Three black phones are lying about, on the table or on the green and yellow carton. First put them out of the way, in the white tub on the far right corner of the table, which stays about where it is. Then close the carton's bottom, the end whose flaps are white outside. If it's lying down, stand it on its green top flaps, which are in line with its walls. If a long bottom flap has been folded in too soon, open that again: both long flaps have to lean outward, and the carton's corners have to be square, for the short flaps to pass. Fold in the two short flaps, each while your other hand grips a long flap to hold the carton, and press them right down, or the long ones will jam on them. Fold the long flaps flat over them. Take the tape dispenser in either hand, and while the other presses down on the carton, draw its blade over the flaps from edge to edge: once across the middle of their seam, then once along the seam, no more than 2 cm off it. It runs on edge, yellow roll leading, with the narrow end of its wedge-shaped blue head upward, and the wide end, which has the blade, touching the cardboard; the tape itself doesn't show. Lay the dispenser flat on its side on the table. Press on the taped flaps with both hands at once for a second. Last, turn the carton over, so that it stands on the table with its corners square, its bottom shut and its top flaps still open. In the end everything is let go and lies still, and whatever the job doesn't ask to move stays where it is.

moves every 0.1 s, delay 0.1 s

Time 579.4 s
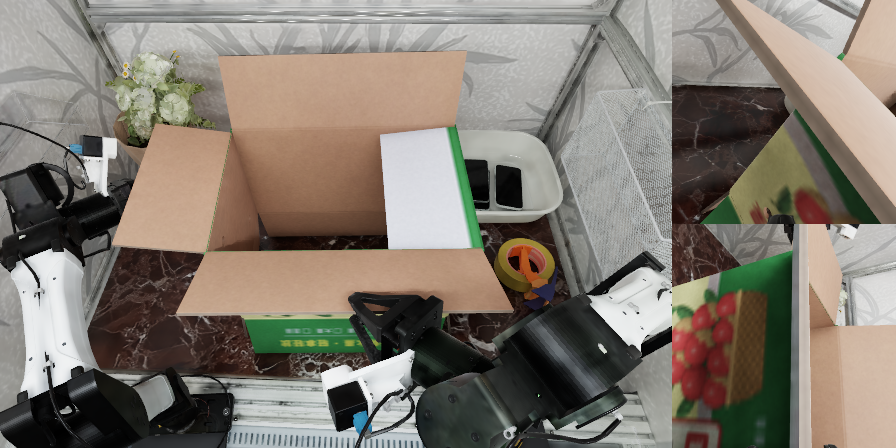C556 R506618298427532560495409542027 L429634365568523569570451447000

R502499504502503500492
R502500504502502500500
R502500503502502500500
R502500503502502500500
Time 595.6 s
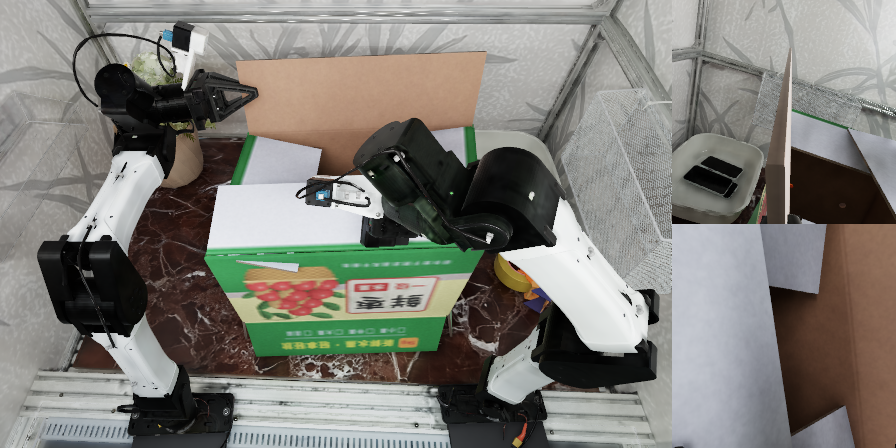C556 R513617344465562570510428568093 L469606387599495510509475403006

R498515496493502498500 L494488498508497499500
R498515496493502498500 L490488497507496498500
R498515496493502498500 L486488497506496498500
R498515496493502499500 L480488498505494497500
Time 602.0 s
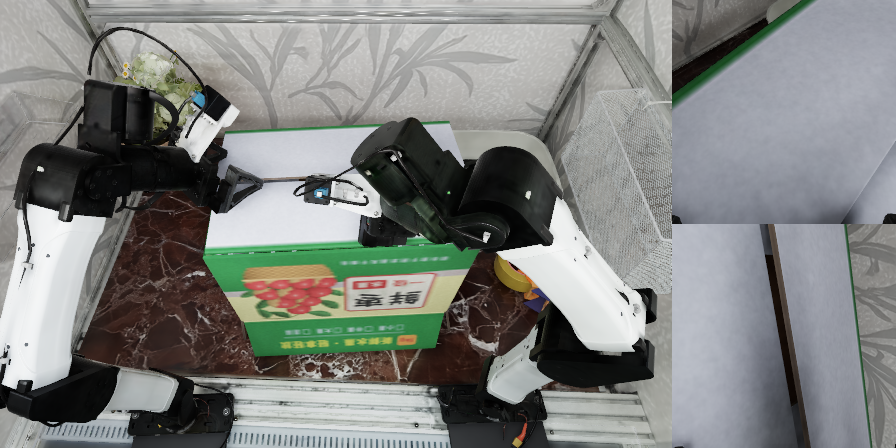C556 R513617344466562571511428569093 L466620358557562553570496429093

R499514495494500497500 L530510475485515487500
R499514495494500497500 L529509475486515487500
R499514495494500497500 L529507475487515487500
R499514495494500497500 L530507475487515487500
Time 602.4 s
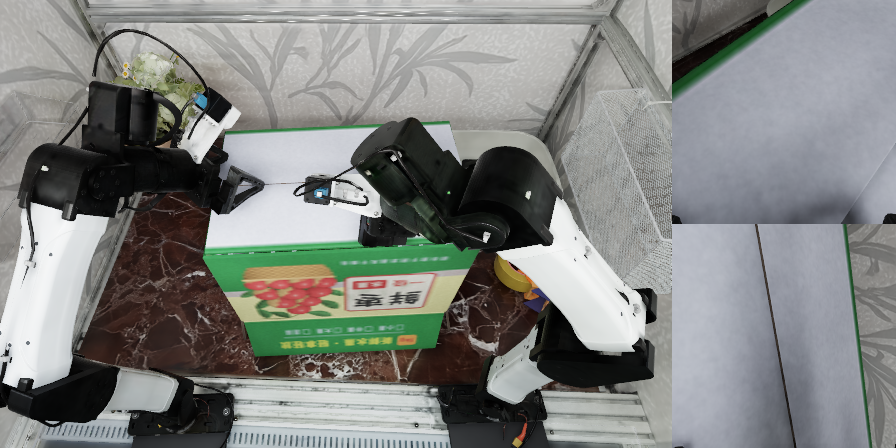C556 R513617344466562571511428569093 L466622358557563552571494430093

R499514495494500497500 L530506475487515487500
R499514495494500497500 L529505475488515487500
R499514495494500497500 L527505476488515488500
R499514495494500497500 L524505477488514489500
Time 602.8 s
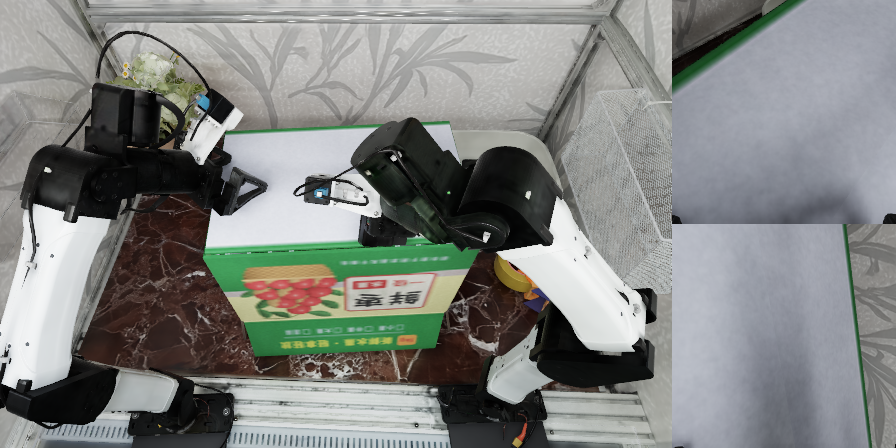C556 R513617344466562571511428569093 L467622357559563551570493429093

R499514495494500497500 L522505479489514490500
R499514495494500497500 L520505481490513491500
R499514495494500497500 L518505482490512492500
R499514495494500497500 L517505483491511492500
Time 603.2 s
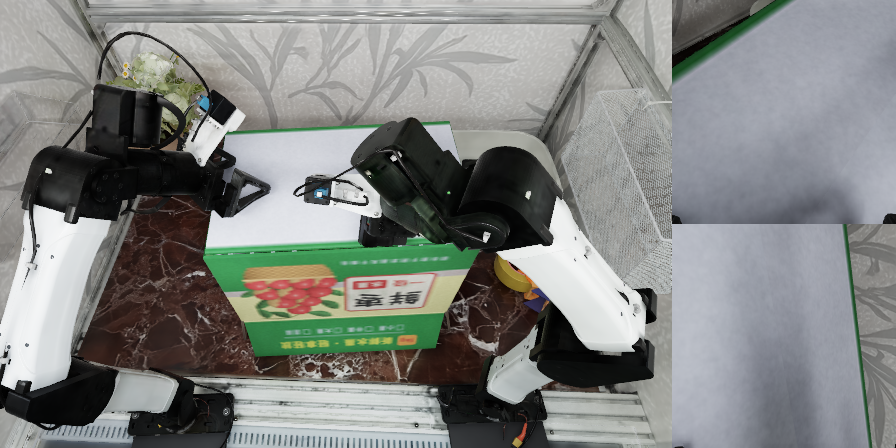C556 R513617344466562571511428569093 L469621356562562549568490427093

R499514495494500497500 L516505484491511493500
R499514495494500497500 L516505484491511493500
R499514495494500497500 L516505484491510493500
R497507500498501499500 L518498487493511490500
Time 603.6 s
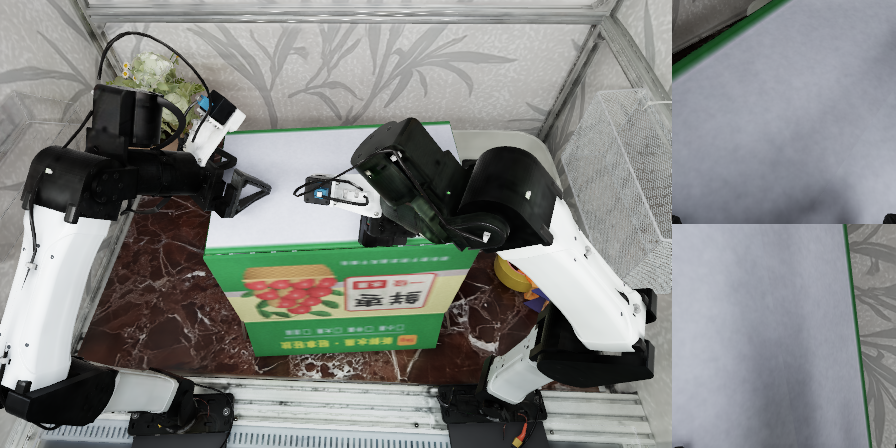C556 R513617344466562571511428569093 L469621355562561548567489427093

R495500504502501501500 L520492490495512486500
R496488511508501502500 L519483497497510482500
R497475517514501504500 L517476505499508480500
R510468523518502501500 L515478514494502483470
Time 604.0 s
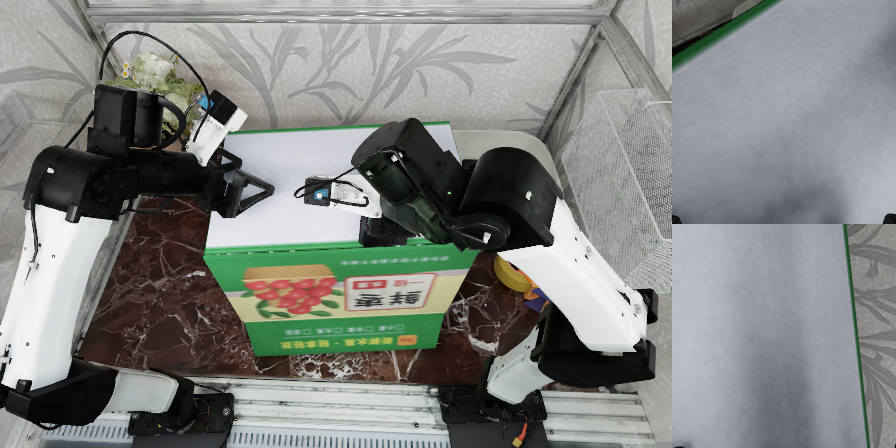C556 R513617344465562571509427568093 L472620354568559544564482426093

R523460527522504499500 L515480522491496488470
R545456530522509496500 L519486524487493495460
R561452527522511495500 L521490521485491501460
R570452522521512495500 L523492516489494502460
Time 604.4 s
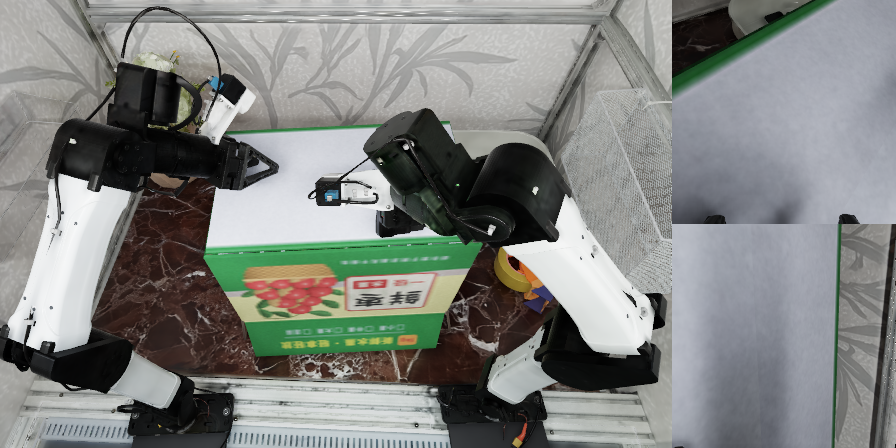C556 R520615350473559576496421561093 L476621362567563539568467435043

R575452518521513496500 L521491514494495500472
R575461515518515498493 L515495508499498498480
R572472514515516498493 L513495505502500496492
R565486514511518502491 L508500502502502497500
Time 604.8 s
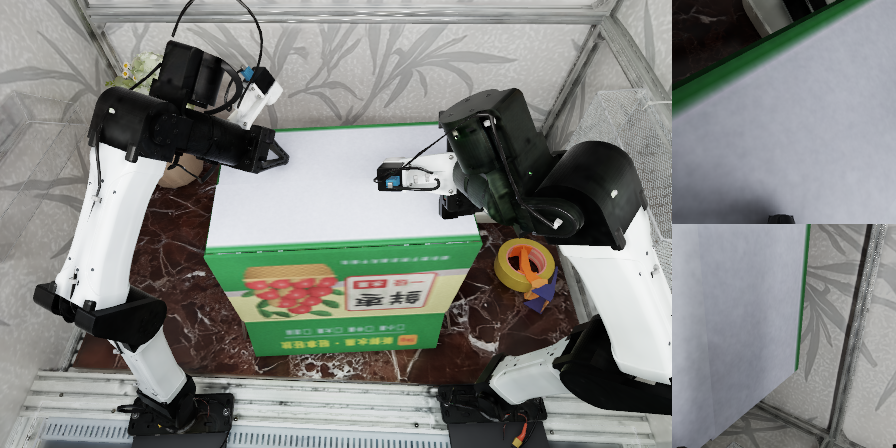C556 R541610353488555583490416554090 L482623366561571536574465443000

R558495514508518506495 L507507500500503498500
R552503515506520514493 L505513499497504499500
R548507515506522520495 L505519498493504501500
R545512515505525526492 L504522498492504502500
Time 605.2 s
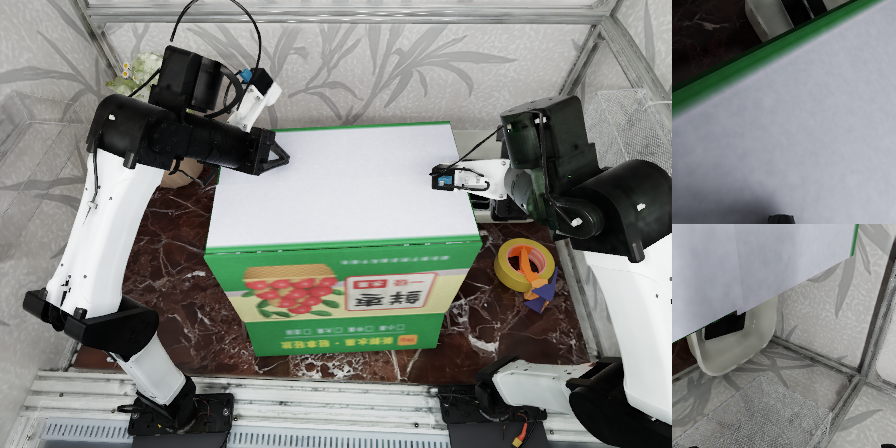C556 R567620354512562578499422562079 L482623366561569539575465444000

R543515516505527529494 L504525497490504503500
R541519516505530528492 L504526497490504503500
R539524516504531525495 L504527497489504503500
R534529516502528516492 L504527497489504503500
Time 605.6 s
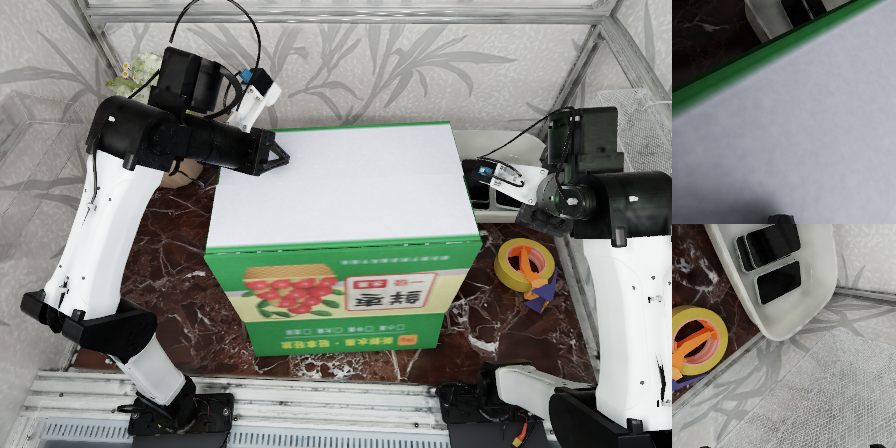C556 R584635352522575562534435568069 L482623366561569539575465444000

R532533517500525508494 L504527497489504503500
R526540518496516498492 L504527497489504503500
R523544519493509492495 L504526497489504503500
R519547518490500489494 L504527497488504503500
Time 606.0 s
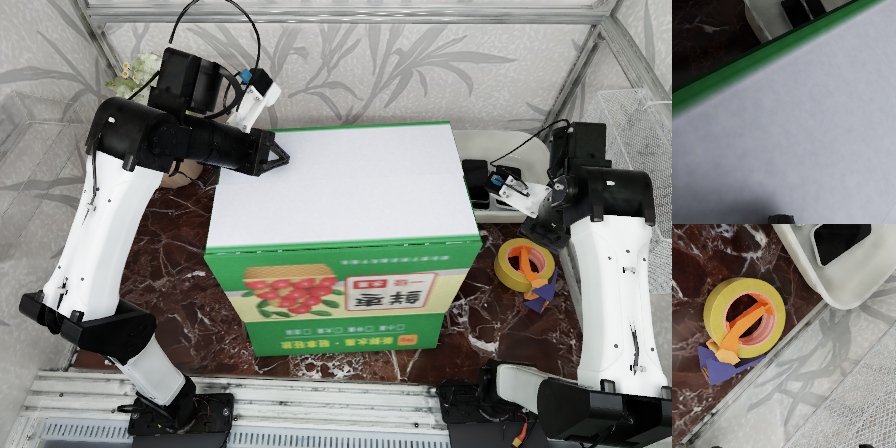C556 R590654350525588540552453571060 L482623366561569539575465444000

R517548519488493487500 L504527497488504503500
R514550518486487491500 L504527497488504503500
R513551519484483496500 L504527497488504503500
R514547519486484503500 L504527497488504503500
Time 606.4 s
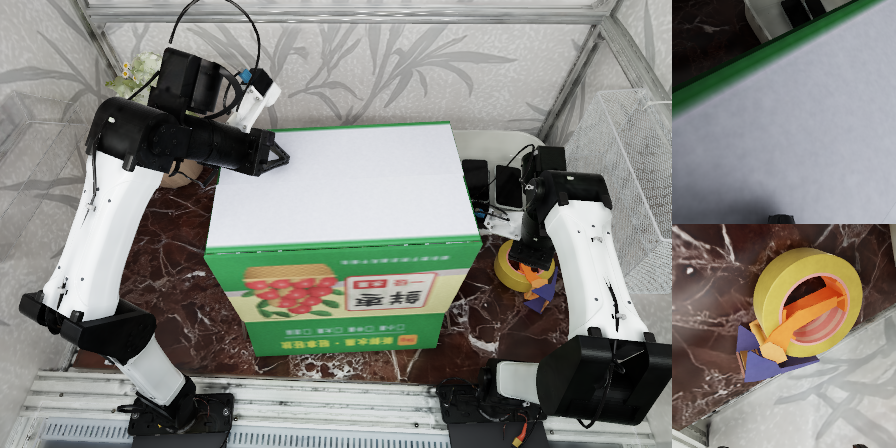C556 R593675348527595514541475588056 L482623366561569539575465444000

R514545520487485509500 L504527497488504503500
R513535520492489511500 L504527497488504503500
R513527519496492510500 L504527497488504503500
R512516519501496506500 L504527497488504503500
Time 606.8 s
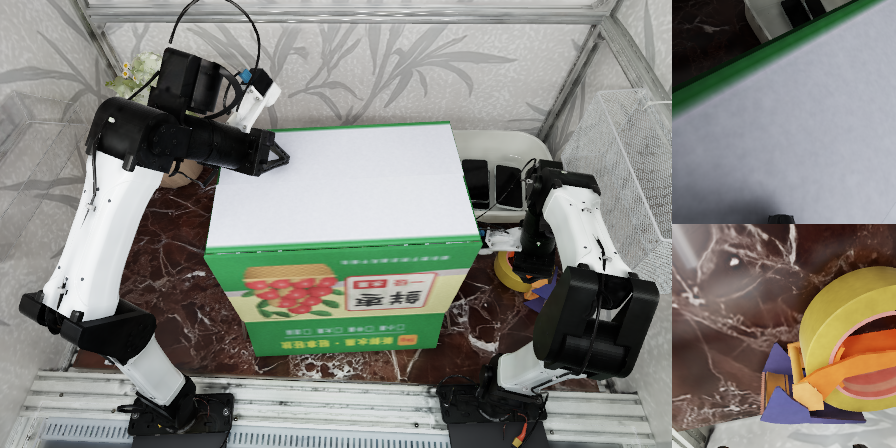C556 R597691347514599492531503595055 L482623366561569539575465444000

R513508519505498502500 L504527497488504503500
R511501520507500499500 L504526497488504503500
R510497520509501497500 L504527497488504503500
R509496520509502496500 L504527497488504503500
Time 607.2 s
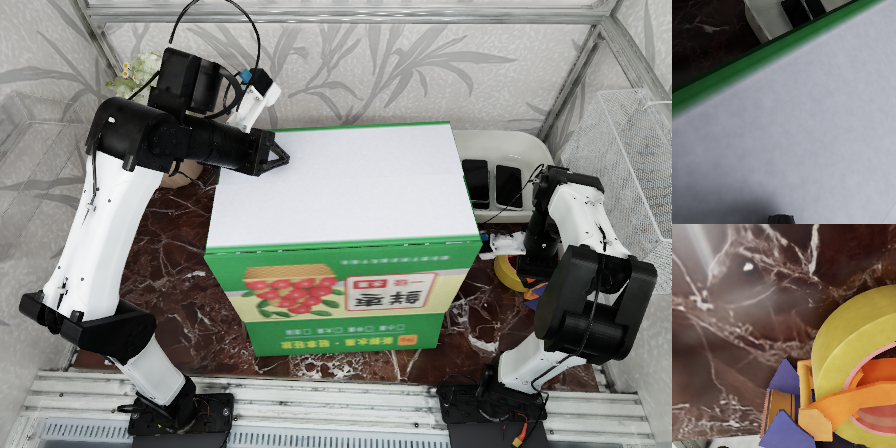C556 R598695347508599487527511596056 L482623366561569539575465444000

R509495520510502496500 L504526497489504503500
R509495520510502496500 L504527497489504503500
R509495520510503496500 L504527497489504503500
R509495518509503496500 L504527497488504503500
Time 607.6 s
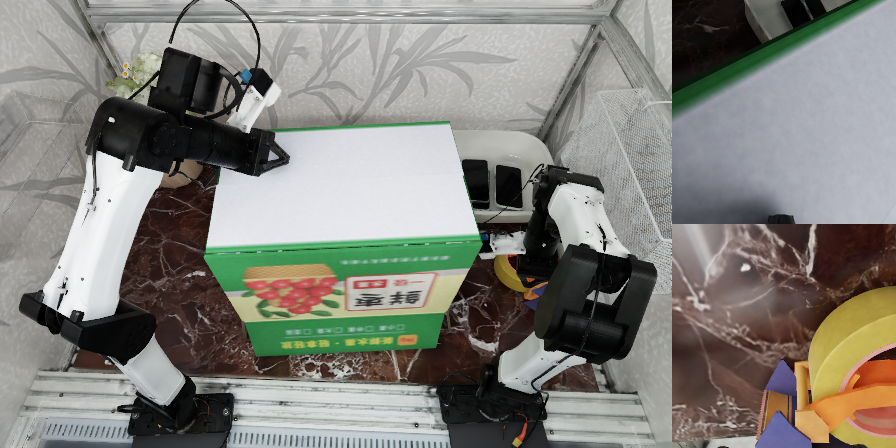C556 R598696348508599488526510596055 L482623366561569539575465444000

R507495515507502496500 L504527497488504503500
R506495511505502497500 L504527497488504503500
R504496506503502498500 L504527497488504503500
R502498502 L504527497488504503500
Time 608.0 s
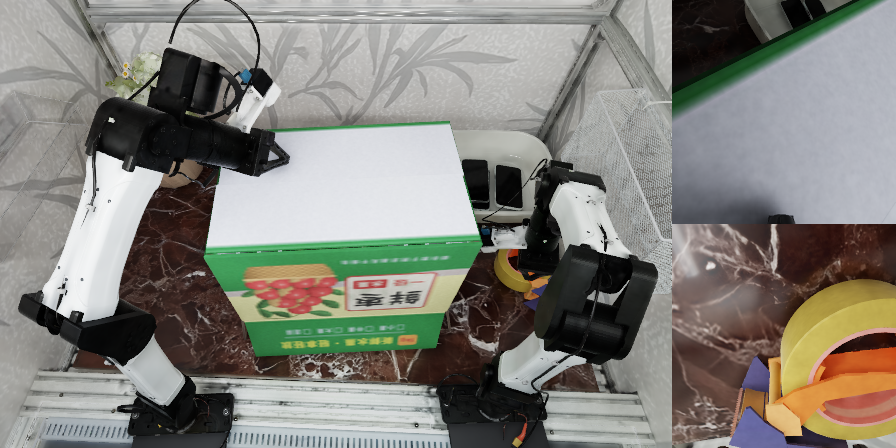C556 R600695352510599494527503596055 L482623366561569539575465444000

L504527497488504503500
R500500498 L504527497488504503500
L504527497488504503500
L504527497488504503500
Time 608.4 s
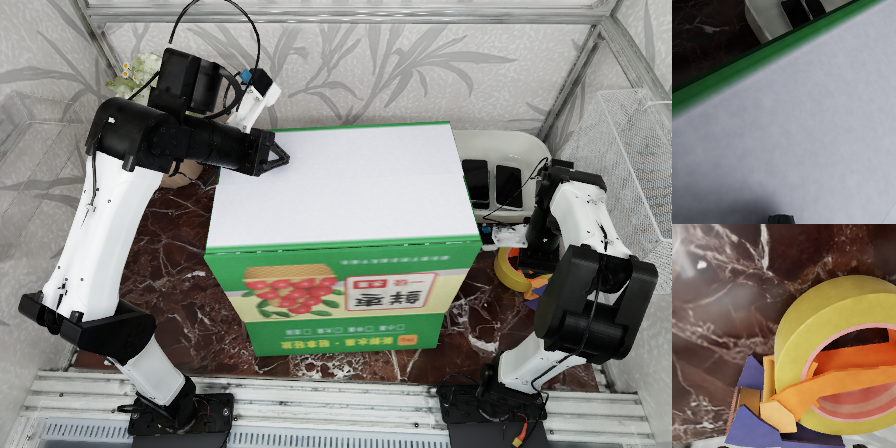C556 R600695352510599495528502596055 L482623366561569539575465444000

L504527497488504503500
L504527497488504503500
L504527497488504503500
L504527497488504503500
L504527497488504503500
L504527497488504503500
L504527497488504503500
L504527497488504503500
L504527497488504503500
R499501501502506501500 L504527497488504503500
R498502504504513502500 L504527497488504503500
R497504509507526503504 L504527497488504503500
R497506513510536504505 L504527497488504503500
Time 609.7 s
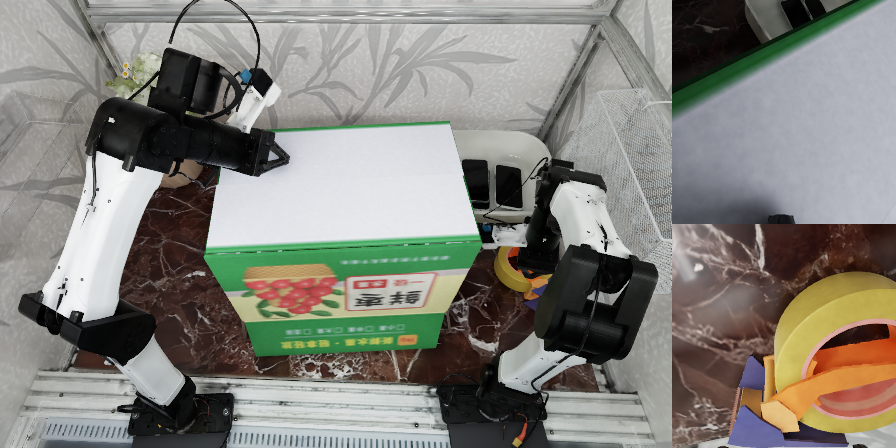C556 R600695352510599495535501594056 L482623366561569539575465444000

R497509517512544505508 L504526497488504503500
R498511518513548506505 L504527497488504503500
R498513519514550507508 L504527497488504503500
R498513519514551507506 L504527497488504503500
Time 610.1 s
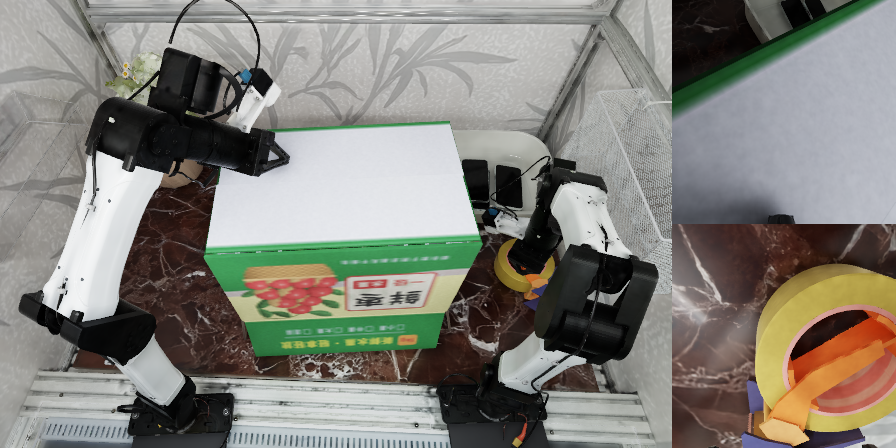C556 R599696355508600502568493573065 L482623366561569539575465444000

R498513520514551507508 L504526497488504503500
R499511521515551506505 L504527497488504503500
R499511521515551506508 L504527497488504503500
R499511521515550506505 L504527497488504503500
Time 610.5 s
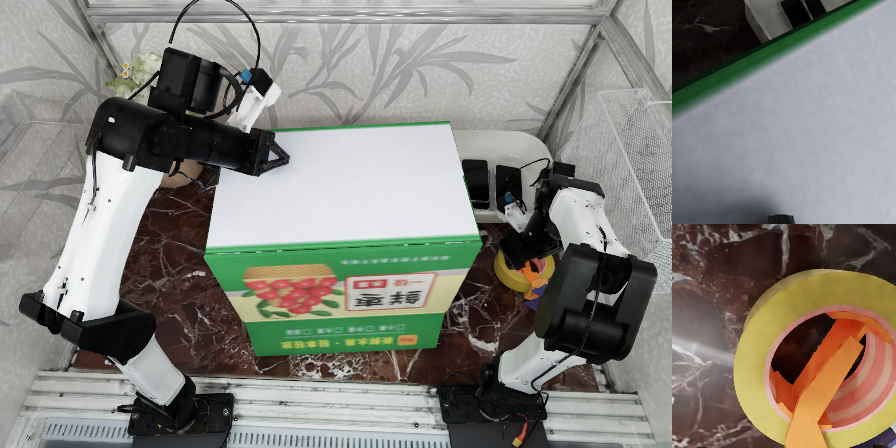C556 R598700359507599509594490532074 L482623366561569539575465444000

R498508519513542505506 L504527497488504503500
R498506518512535504500 L504527497488504503500
R498505516509522503500 L504527497489504503500
R498506514507512502500 L504527497488504503500
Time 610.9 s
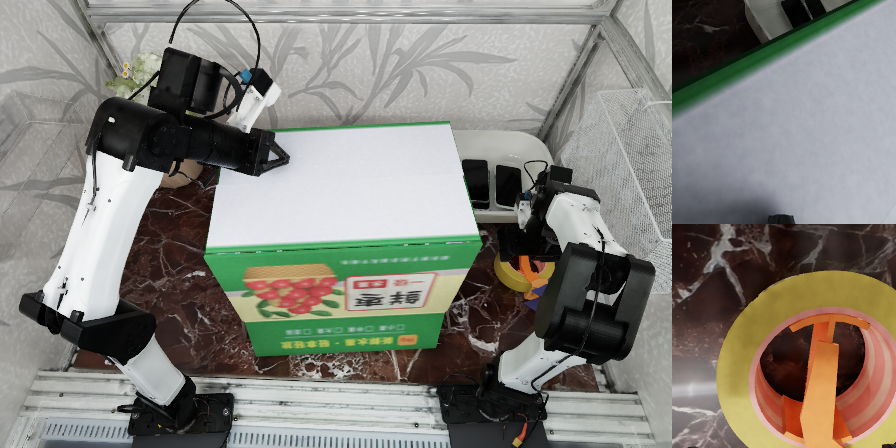C556 R598702362509599514599492492081 L482623366561569539575465444000

R499511514506506501500 L504527497488504503500
R500517514506502500500 L504527497488504503500
R500523514505501500500 L503527497488504503500
R501526515504500500500 L504527497488504503500
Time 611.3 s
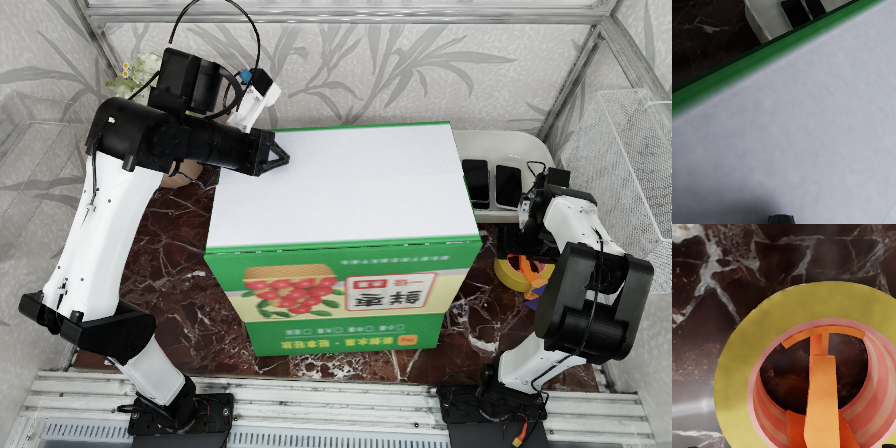C556 R598705363510598517598492484081 L482623366561569539575465444000

R501527515503500501500 L504527497488504503500
R501527514 L504527497488504503500
R500523510502500501500 L504526497488504503500
R498520506500500501500 L503527497488504503500
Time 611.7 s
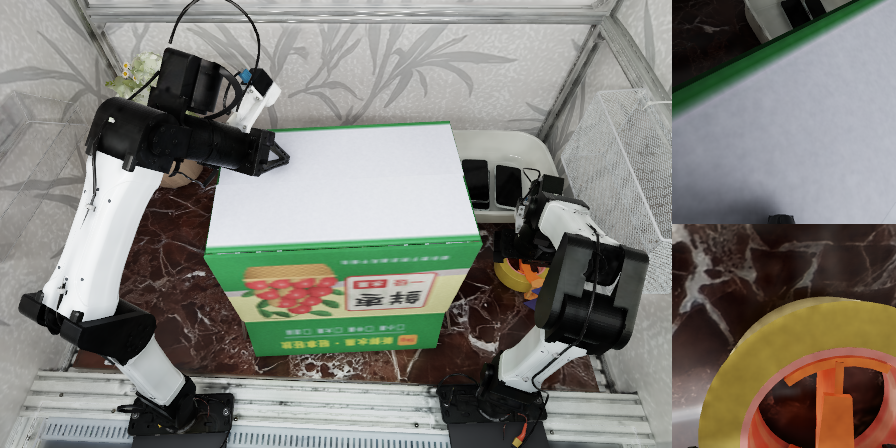C556 R599711365511598517598492484081 L482623366561569539575465444000

R497515504 L504526497488504503500
R497512503 L504527497488504503500
R497510503 L504527497488504503500
R497509503 L504527497488504503500
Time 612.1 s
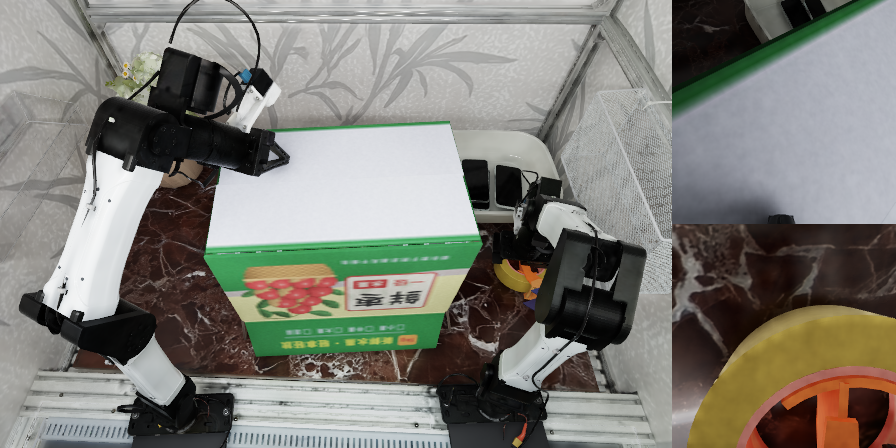C556 R599713366511598517598491484081 L482623366561569539575465444000

R497508502 L504527497489504503500
R496505501 L504527497489504503500
R496503500 L504527497488504503500
R496502500 L504527497488504503500
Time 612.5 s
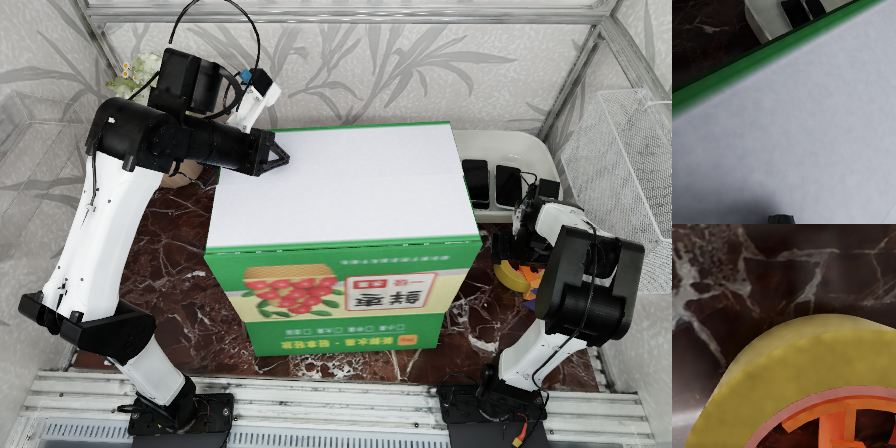C556 R599715366511598517598492483081 L482623366561569539575465444000

R497501499 L504527497488504503500
R497501499 L504527497488504503500
R498500499 L504527497488504503500
R498500499 L504527497488504503500
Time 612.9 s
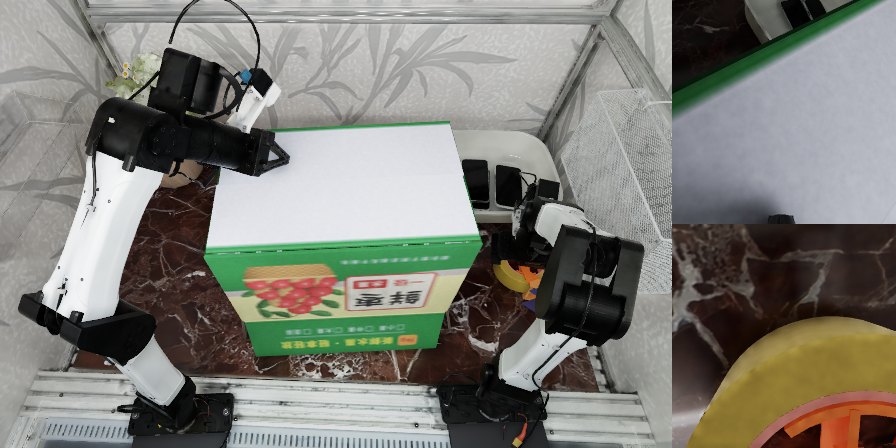C556 R599715366511598518598492483081 L482623366561569539575465444000

L504527497488504503500
L504527497488504503500
L504527497488504503500
R500500500501499500470 L504527497488504503500
R500499501501499500470 L504527497488504503500
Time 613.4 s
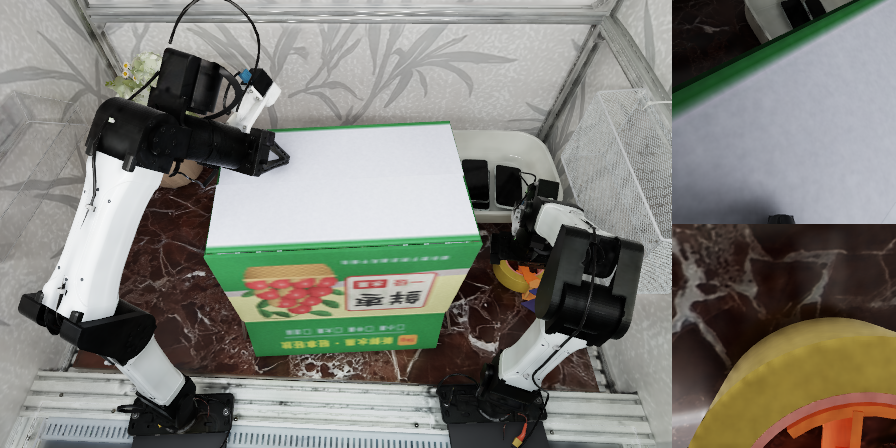C556 R599715366510598518598493484081 L482623366561569539575465444000

R500500500500500500473 L504527497488504503500
R500500499500501500473 L504527497488504503500
R499499498500505500473 L503527497488504503500
R497499497500510500490 L504527497488504503500
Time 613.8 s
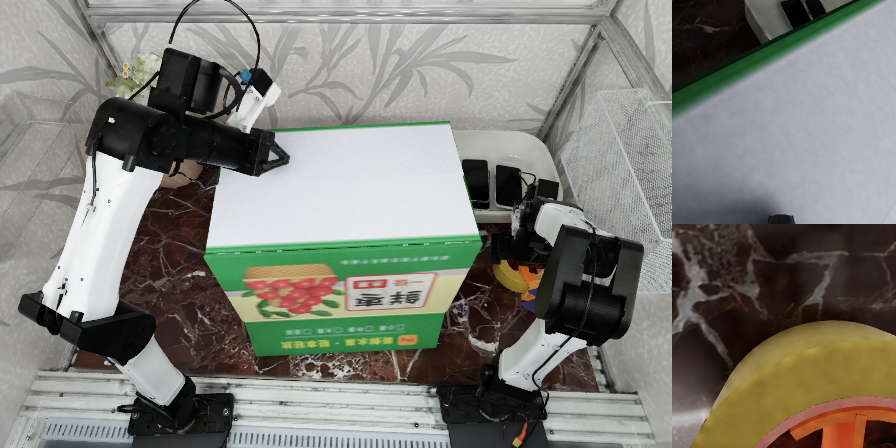C556 R599715367510598518598493484079 L482623366561569539575465444000

R489499495500519500490 L504527497488504503500
R483499493500526499490 L503527497488504503500
R477498490499532499476 L504527497488504503500
R476496488499536498480 L504527497488504503500
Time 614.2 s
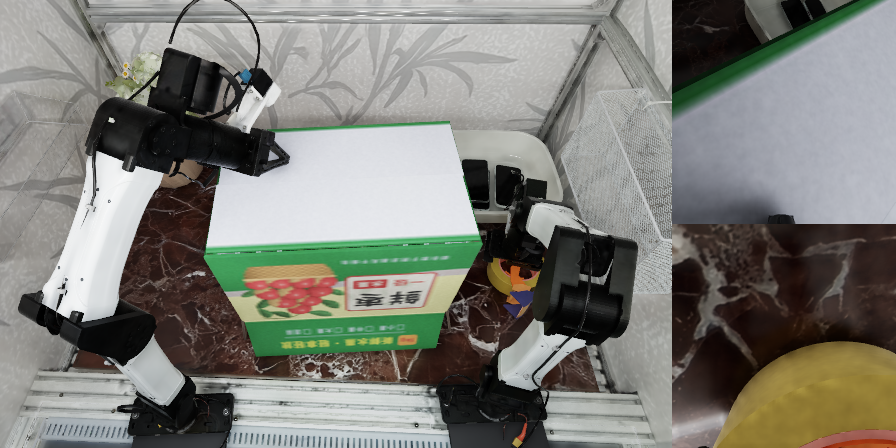C556 R593716367511598517595494471072 L482623366561569539575465444000

R476495490500534498481 L504527497488504503500
R477495493501531498481 L504527497488504503500
R485494497502523498490 L504527497488504503500
R492493500502516498490 L503527497488504503500
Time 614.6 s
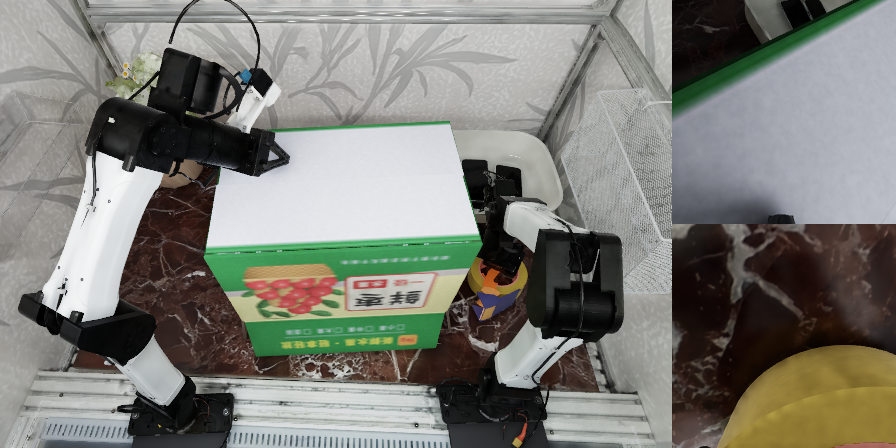C556 R583716365514598511584494447071 L482623366561569539575465444000

R501493503502510497490 L504527497488504503500
R507493504502507496490 L504527497488504503500
R509493504502504495490 L504527497488504503500
R509493505502503495490 L504527497488504503500
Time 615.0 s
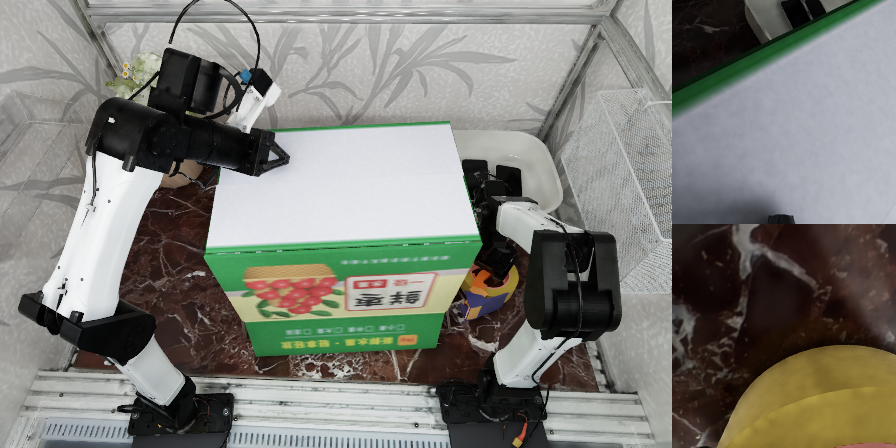C556 R580716365513599510579496439071 L482623366561569539575465444000

R509493505502502495490 L504527497488504503500
R510493505502502495490 L504527497488504503500
R510493505502501495490 L504527497488504503500
R509493505502501495490 L504527497488504503500
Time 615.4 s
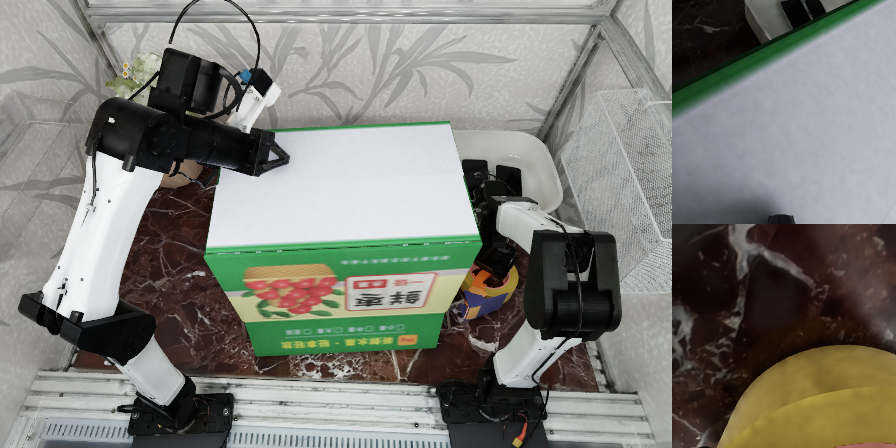C556 R580716365514599510578496438071 L482623366561569539575465444000

R507493505502501496490 L504527497488504503500
R505494506502501497490 L504527497488504503500
R503495505 L503527497488504503500
R501497503 L504527497488504503500
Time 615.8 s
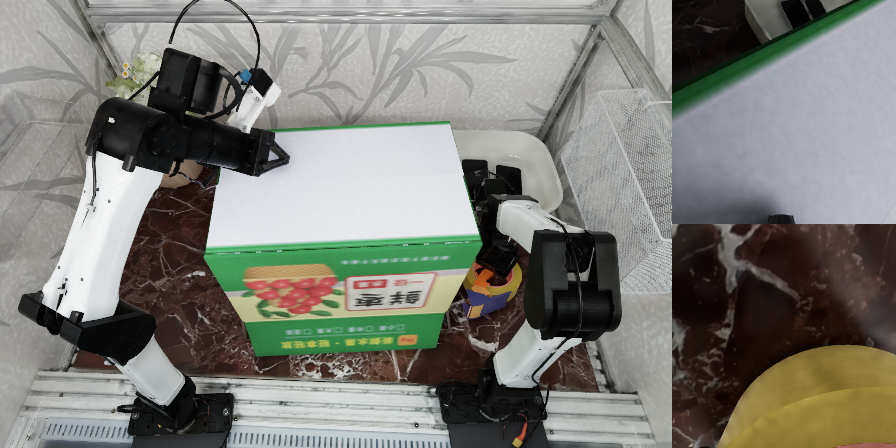C556 R581715365517598510578493438071 L482623366561569539575465444000

L504527497488504503500
L504527497488504503500
L504527497488504503500
R500501501 L504527497488504503500
R500502502 L503527497488504503500
R500504502 L504527497488504503500
R499507501 L504527497488504503500
R499507501501499501509 L504527497488504503500
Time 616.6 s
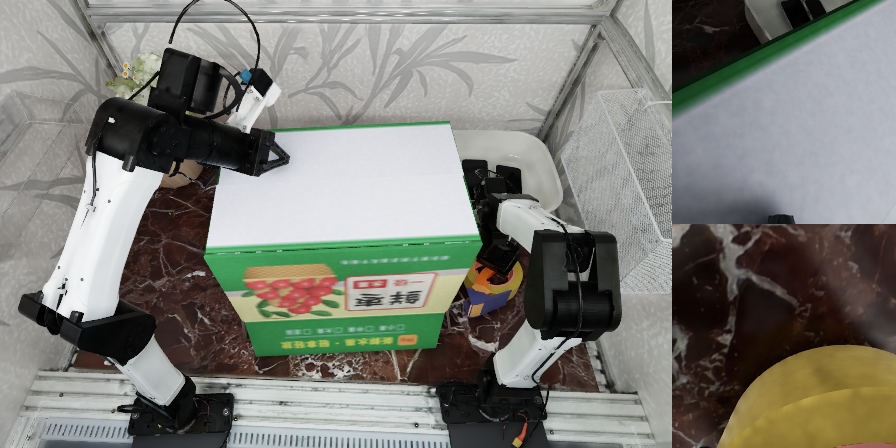C556 R582715366518598511578493437071 L482623366561569539575465444000

R499507499 L503527497488504503500
R499506496498499501514 L504527497488504503500
R498505492497499501510 L504527497488504503500
R496496489496500501506 L503527497488504503500
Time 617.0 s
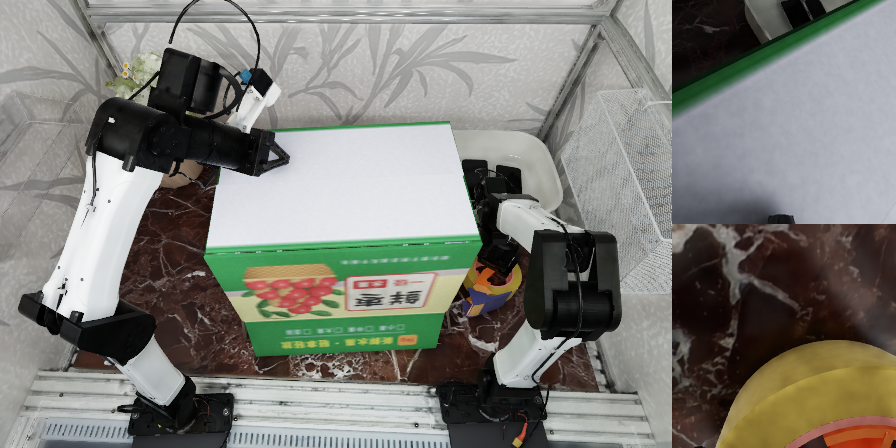C556 R582714366518598512578493437075 L482623366561569539575465444000

R494488488496500501500 L504527497488504503500
R493477487496502501500 L504527497488504503500
R493469487498504502500 L504527497488504503500
R495472480497512504493 L504527497488504503500
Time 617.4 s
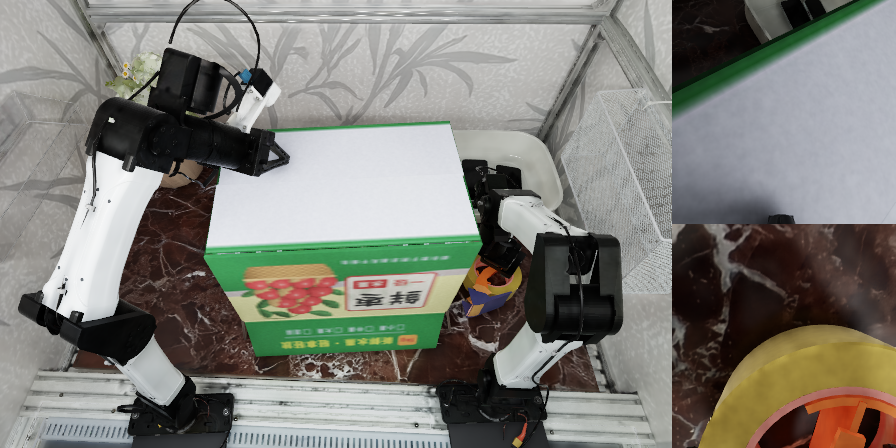C556 R582710365519598509577491436082 L482623366561569539575465444000

R499478471495520505493 L504526497488504503500
R503486461493528507487 L503527497488504503500
R506490457492534509490 L504527497488504503500
R509491457493536510486 L504527497488504503500
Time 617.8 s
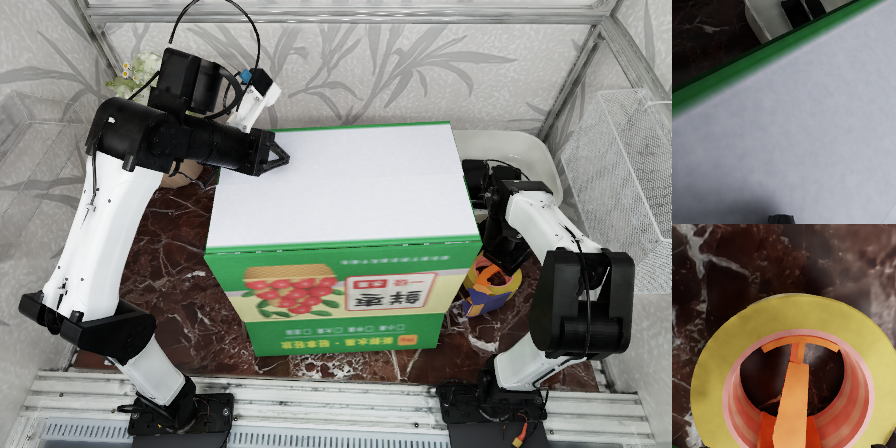C556 R583701359519598505564492424069 L482623366561569539575465444000

R508492458494536510491 L503527497488504503500
R504496467495527508492 L504527497488504503500
R501499475496519507500 L504527497488504503500
R496504483496510506500 L504527497488504503500
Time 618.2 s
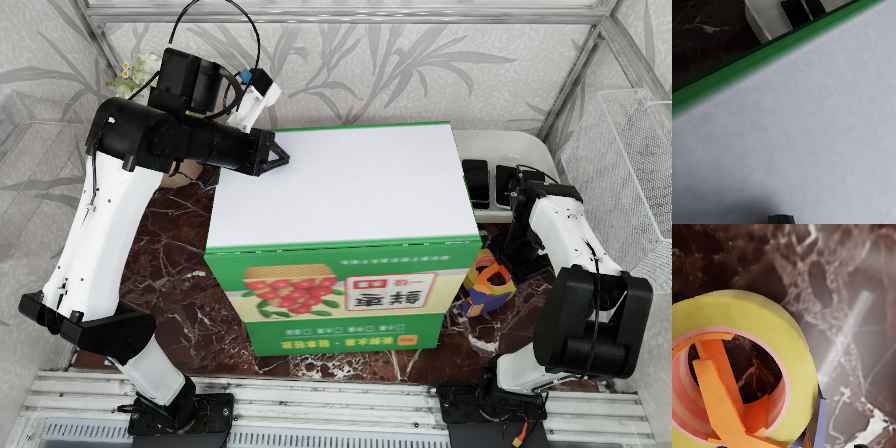C556 R588697351514599499536493407056 L482623366561569539575465444000

R494506488497506505500 L504527497488504503500
R493507490497503505500 L504527497488504503500
R493507491497502505500 L504527497488504503500
R493507491497501504500 L504527497488504503500
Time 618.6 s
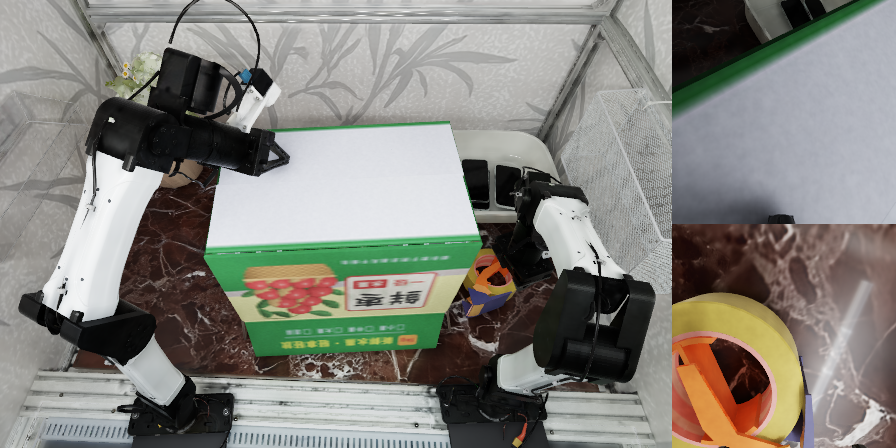C556 R589696350513599497531493405055 L482623366561569539575465444000

R493507491497501504500 L503527497488504503500
R494506492498501504500 L504527497488504503500
R496503495499500503500 L504527497488504503500
R498501498 L504527497488504503500
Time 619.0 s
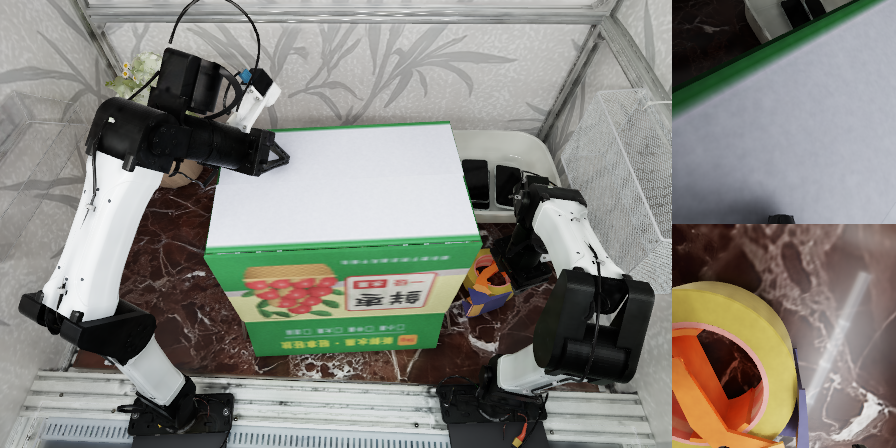C556 R588698348510599495530492405055 L482623366561569539575465444000

L504527497488504503500
L504527497488504503500
L504527497488504503500
L504527497488504503500
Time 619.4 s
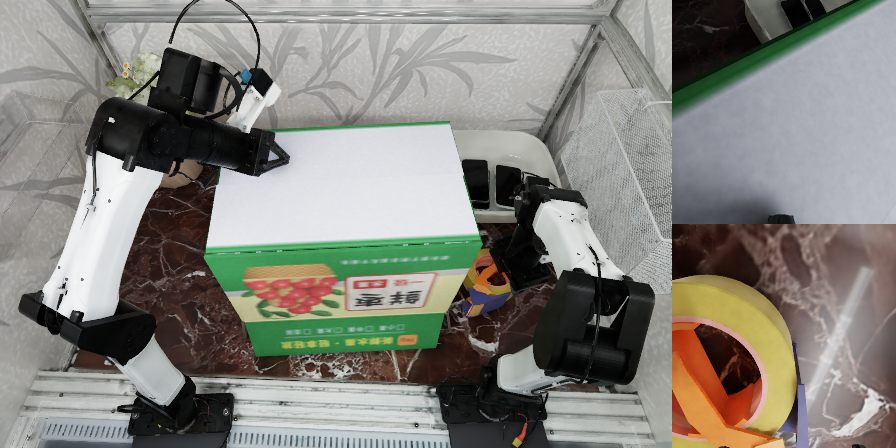C556 R587698348509599495530493405055 L482623366561569539575465444000

R500503504502501500500 L504527497488504503500
R500507507503502502500 L503527497488504503500
R501515510505504502500 L503527497488504503500
R503521512506505502500 L504527497488504503500
R503527511505503501500 L504527497488504503500
R504529511504502500500 L504527497488504503500
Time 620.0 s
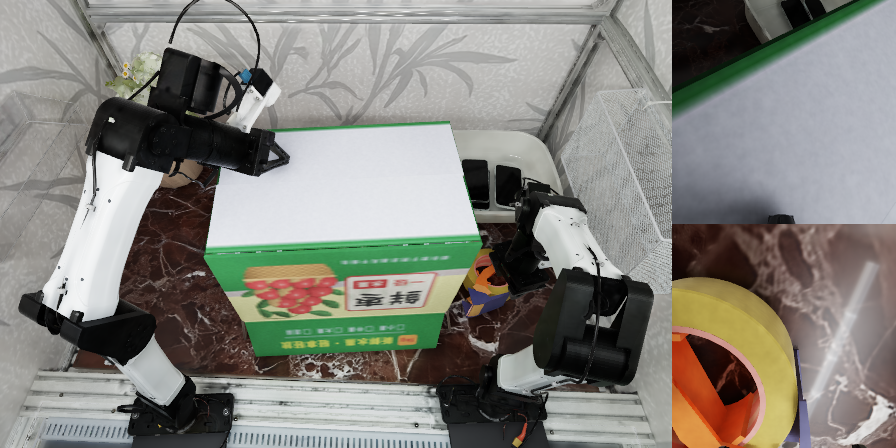C556 R587701347507600496528494404055 L482623366561569539575465444000

R503529510503501500500 L504527497488504503500
R503530508 L504527497488504503500
R500500500500500500500 L504526497488504503500
R500500500 L504527497488504503500
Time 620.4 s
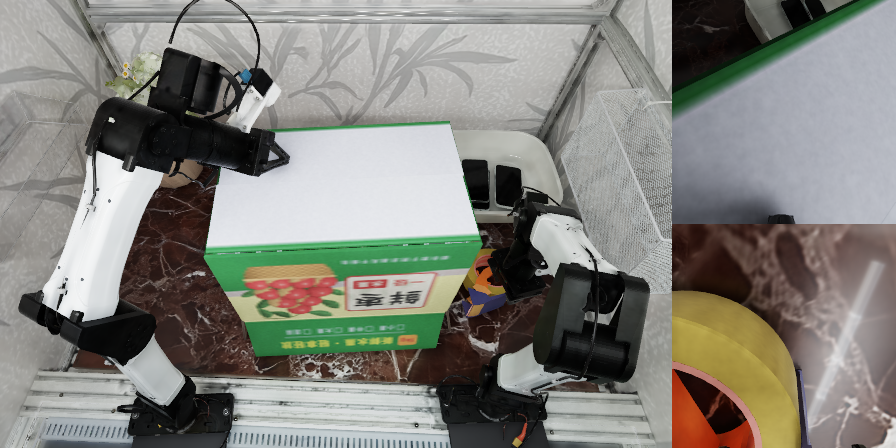C556 R588708347507600497526495403055 L482623366561569539575465444000

R499495502 L504527497488504503500
R500495505 L504527497489504503500
R500495506 L504526497489504503500
R500495507 L504527497488504503500
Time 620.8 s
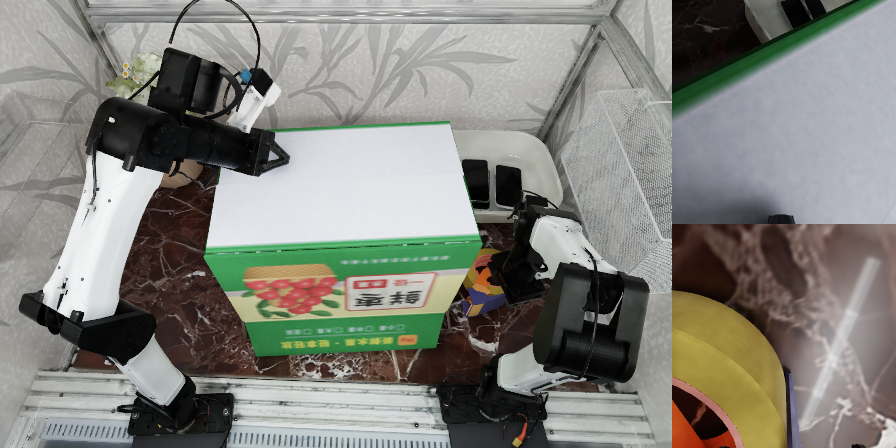C556 R588709345506600495525494403055 L482623366561569539575465444000

R500496506 L504527497488504503500
R500499504 L504527497488504503500
L504527497488504503500
L504527497488504503500
